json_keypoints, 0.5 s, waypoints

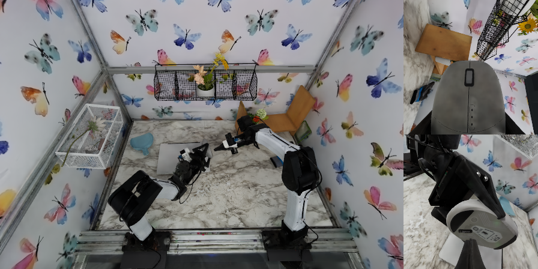R 353 -12 206, -20 93 -31, 85 32 42, 0. L 353 32 203, 80 -60 5, 11 23 97, 62. Camera -119 65 884, 64 -1 -77, -1 -100 0
{"right": {"points": [376.7, -124.0, 242.8, 344.3, -15.7, 201.6, 361.3, -9.2, 210.1]}, "left": {"points": [256.4, 103.9, 197.0, 357.2, 41.7, 242.2, 348.0, 23.0, 163.3]}}

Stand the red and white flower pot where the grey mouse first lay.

{"right": {"points": [383.0, -134.0, 239.8, 351.4, -26.9, 194.8, 368.5, -20.3, 202.8]}, "left": {"points": [256.6, 104.1, 196.9, 356.6, 40.6, 237.3, 348.6, 24.2, 168.3]}}
